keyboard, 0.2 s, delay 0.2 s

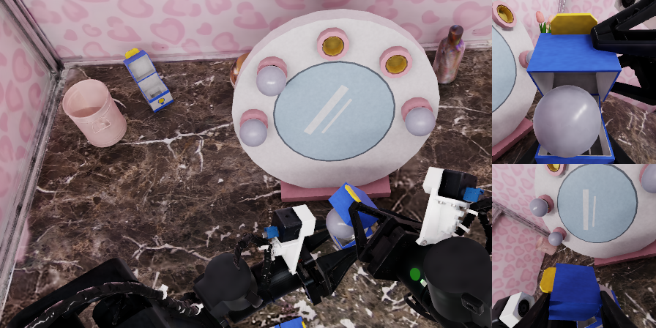R 78 631 258, -45 35 82, 71 70 9, 49. L 51 700 254, 89 -4 45, 43 -25 -87, 46. Camera 856, -12 87 47, 99 13 0

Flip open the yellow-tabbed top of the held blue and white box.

R> a1 r1 k9 e7 j17 x1 L> a7 r8 s1 i1 x2
